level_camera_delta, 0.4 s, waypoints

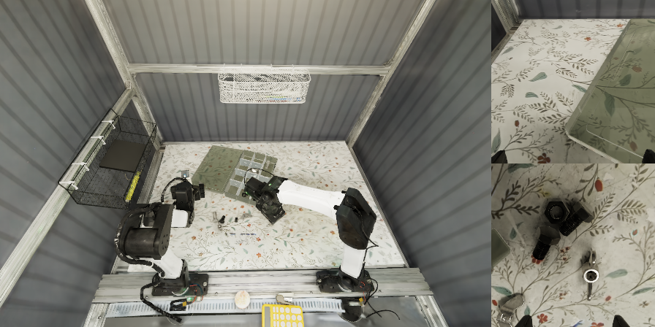R 105 794 372, 8 99 14, 64 6 -77, 55. L -265 797 523, -20 42 89, 98 9 18, 94. Camera 877, 0 77 64, 100 0 0

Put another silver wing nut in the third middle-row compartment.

R506520490494504497501 L500500500500500500500
